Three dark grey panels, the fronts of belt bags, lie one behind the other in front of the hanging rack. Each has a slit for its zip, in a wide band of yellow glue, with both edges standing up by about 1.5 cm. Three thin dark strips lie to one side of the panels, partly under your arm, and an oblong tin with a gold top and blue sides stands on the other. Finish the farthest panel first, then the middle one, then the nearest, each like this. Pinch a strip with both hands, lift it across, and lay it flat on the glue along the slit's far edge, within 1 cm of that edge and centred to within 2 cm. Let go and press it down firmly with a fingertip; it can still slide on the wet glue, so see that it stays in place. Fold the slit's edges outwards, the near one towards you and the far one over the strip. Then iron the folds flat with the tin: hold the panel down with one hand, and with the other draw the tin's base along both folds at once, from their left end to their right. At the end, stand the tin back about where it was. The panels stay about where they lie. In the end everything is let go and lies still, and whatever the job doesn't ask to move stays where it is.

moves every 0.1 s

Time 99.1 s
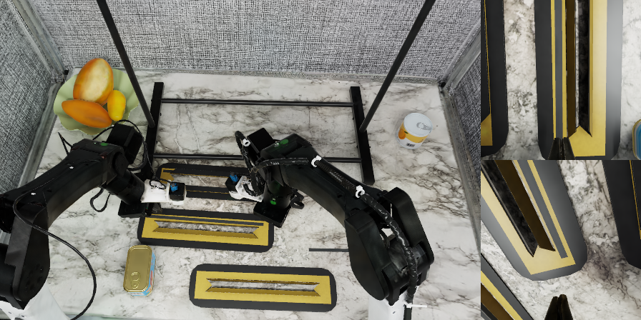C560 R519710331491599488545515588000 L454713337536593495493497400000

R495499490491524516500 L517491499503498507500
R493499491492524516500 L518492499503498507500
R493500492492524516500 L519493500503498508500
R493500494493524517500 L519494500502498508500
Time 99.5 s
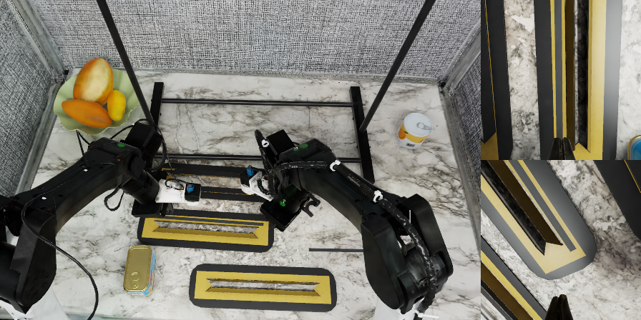C560 R520710328476596485562527573000 L461711336532595496493498400000

R493501495493524517500 L519497500502498508500
R493501495493524517500 L518502499501497508500
R492501497493524517500 L517507498500497509500
R491501497494524517500 L517508499500497509500
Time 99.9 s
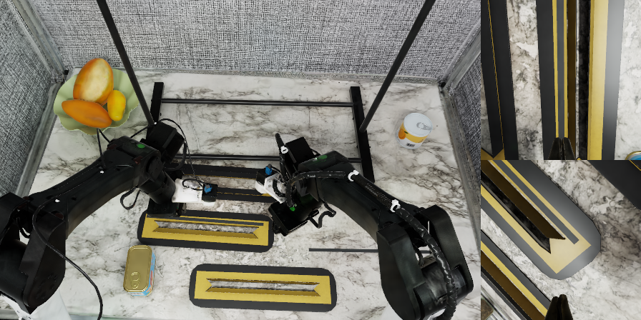C560 R521710325461591486574540554000 L469710336527596497493499400000

R491501499494524518500 L516508500500497509500
R491501500494524518500 L515507500501498508500
R492502502495524518500 L512508500501498508500
R492502503495523518500 L511509500501498509500
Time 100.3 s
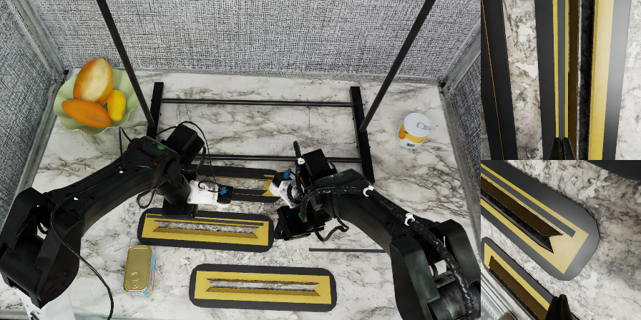C560 R521712322447584491579553531000 L475712336523597497494498400000

R491502504495523518500 L509509500501498509500
R491502507496523518500 L507510500501498509500
R491502508497522517500 L503511500502498508500
R491502509497520516500 L501512501502498508500
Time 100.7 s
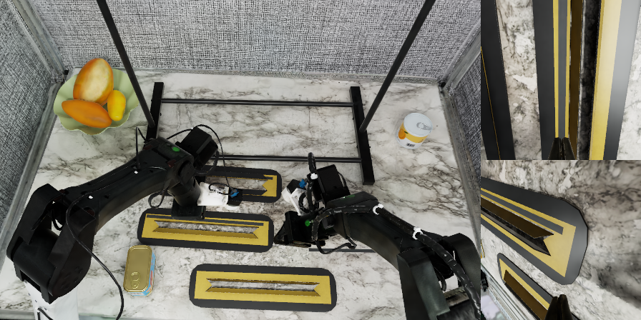C560 R521715321438578499578562510000 L478714336518598496495497400000

R491500510499514513500 L499514501502499507500
R492499511501509510500 L499514502502499505500
R493498510502505508500 L499512502502500504500
R494499508502503506500 L500512503503500503500
